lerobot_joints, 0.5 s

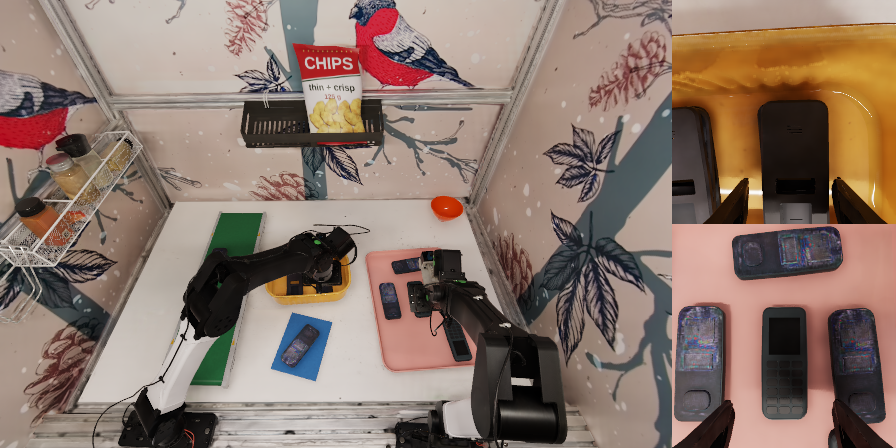R joints -1 80 43 -24 -3 -9, 323 -300 65, 47 6 -88, 13 -99 0, 66. L joints -43 133 109 -51 -14 -47, 395 -14 32, 34 3 -94, 8 -100 -1, 56. Camera -131 -86 847, 68 4 -74, 4 -100 -1
{"right_j1.pos": -0.6, "right_j2.pos": 80.4, "right_j3.pos": 43.0, "right_j4.pos": -24.3, "right_j5.pos": -3.5, "right_j6.pos": -8.6, "right_grip.pos": 75, "left_j1.pos": -43.2, "left_j2.pos": 133.4, "left_j3.pos": 108.6, "left_j4.pos": -51.2, "left_j5.pos": -14.2, "left_j6.pos": -46.8, "left_grip.pos": 63}

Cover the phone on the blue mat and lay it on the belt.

{"right_j1.pos": -0.6, "right_j2.pos": 80.4, "right_j3.pos": 43.0, "right_j4.pos": -24.3, "right_j5.pos": -3.5, "right_j6.pos": -8.6, "right_grip.pos": 75, "left_j1.pos": -43.1, "left_j2.pos": 133.6, "left_j3.pos": 109.6, "left_j4.pos": -51.7, "left_j5.pos": -13.8, "left_j6.pos": -46.8, "left_grip.pos": 63}
